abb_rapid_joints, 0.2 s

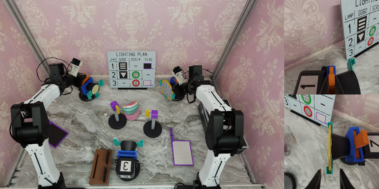R joints 1 107 87 -29 -19 -21, 495 -241 167, 59 33 -74, 49 -87 0, 31. L joints 7 118 92 -7 30 19, 580 282 184, 78 -41 -47, -48 -88 -3, 8. Camera -127 -39 879, 63 -1 -77, -1 -100 1
T_ROB_R: MoveAbsJ [0.9,106.8,86.5,-29.3,-19.4,-20.7], vmax, fine, tool0;
T_ROB_R: g_MoveTo 30.6;
T_ROB_L: MoveAbsJ [6.5,117.8,92.1,-6.6,29.8,19.2], vmax, fine, tool0;
T_ROB_L: g_MoveTo 7.7;

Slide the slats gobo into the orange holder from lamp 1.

T_ROB_R: g_MoveTo 29.5;
T_ROB_L: MoveAbsJ [6.4,119.8,90.7,-5.0,29.4,19.6], vmax, fine, tool0;
T_ROB_L: g_MoveTo 0.0;
